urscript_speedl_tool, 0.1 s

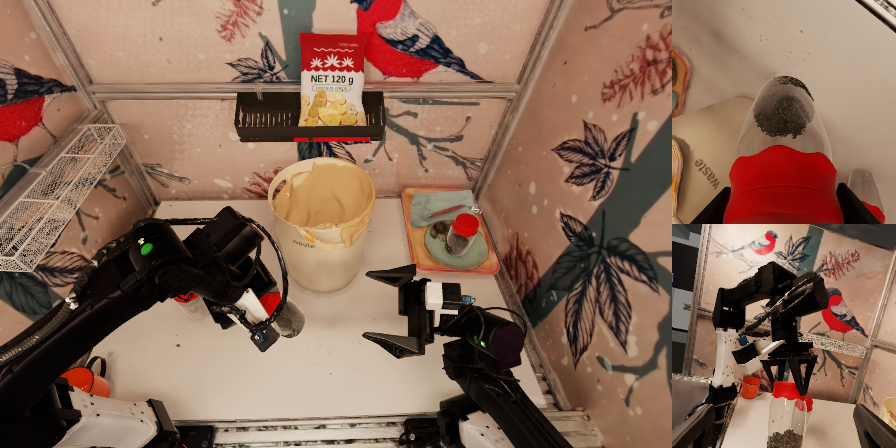R 65 475 256, -96 -29 3, 9 -21 97, 93. L -136 549 303, 30 92 26, -75 39 -53, 66. Camera 841, 1 74 67, 100 -1 0

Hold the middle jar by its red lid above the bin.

speedl(in_tool([-0.003, -0.005, -0.001, 0.00, 0.00, 0.46]), a=5) # right
rq_move(1) # right
speedl(in_tool([0.048, -0.022, -0.116, 0.50, 0.28, -0.01]), a=5) # left
rq_move(186) # left
